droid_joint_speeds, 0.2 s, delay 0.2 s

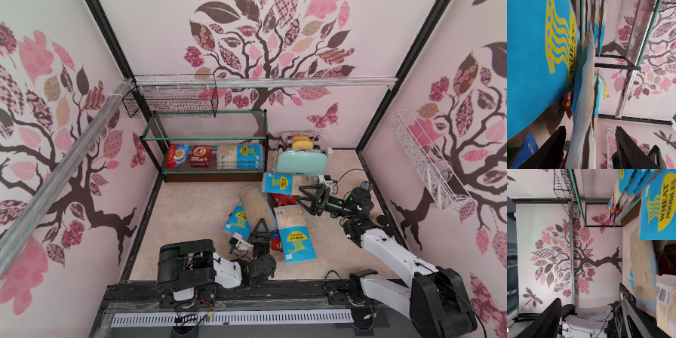R joints 12 63 28 35 -55 90, 271 -110 259, 40 92 0, 0 0 -100, 67. L joints -80 98 26 58 -74 -107, 210 29 138, 99 -10 -5, 6 6 100, 54. Camera -123 61 883, 64 0 -77, -2 -100 -1

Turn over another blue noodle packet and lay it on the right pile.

[0.00, 0.00, 0.00, 0.00, 0.00, 0.00, 0.28, 0.09, -0.01, -0.01, -0.02, 0.05, 0.04, 0.41]
